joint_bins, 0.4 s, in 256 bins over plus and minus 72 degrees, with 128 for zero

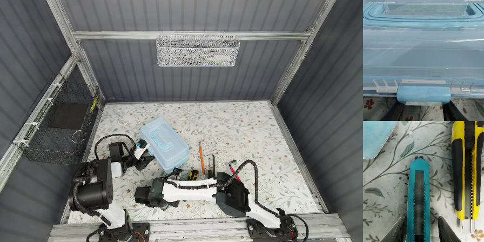R joints 79 139 114 -73 25 103, 150 107 18, 38 -21 -90, -39 -92 5, 40. L joints 9 94 29 18 52 39, 336 225 54, 53 -71 -45, -80 -60 1, 46. Camera -120 84 879, 63 -3 -77, -4 -100 1

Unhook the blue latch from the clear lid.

126 102 116 139 134 115 113 128 128 128 128 128 128 101
